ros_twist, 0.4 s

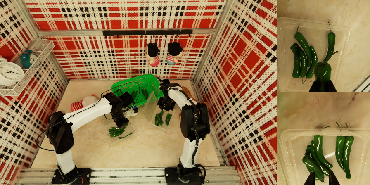R 376 -239 93, 8 1 -100, -44 -90 -4, 21. L 247 34 128, -4 -11 -99, -83 -55 9, 14. Camera -122 -65 877, 64 0 -77, -1 -100 -1

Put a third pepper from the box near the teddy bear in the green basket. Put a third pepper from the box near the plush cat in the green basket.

right_twist: {linear: {x: 0.009, y: 0.007, z: -0.100}, angular: {x: 0.02, y: 0.00, z: -0.01}}
right_gripper: {position: 0.021}
left_twist: {linear: {x: 0.000, y: 0.000, z: 0.000}, angular: {x: -0.01, y: 0.00, z: 0.00}}
left_gripper: {position: 0.011}
